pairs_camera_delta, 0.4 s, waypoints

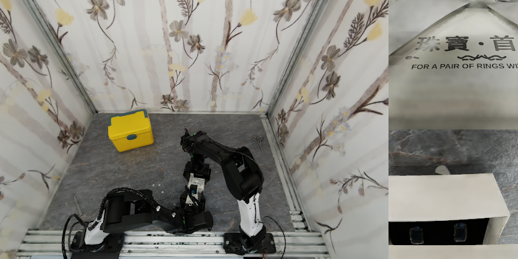R 13 240 856, -1 83 55, 98 11 -14, 72. L 1 304 882, 14 -44 88, 99 13 -9, 68. Camera 886, 1 -64 -77

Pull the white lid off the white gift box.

R: position x=-4 y=-11 z=-1 rotation rx=+2.8 ry=-1.5 rz=+1.0 grip=-3 | L: position x=+2 y=+7 z=+2 rotation rx=-1.5 ry=+0.3 rz=+1.1 grip=-4
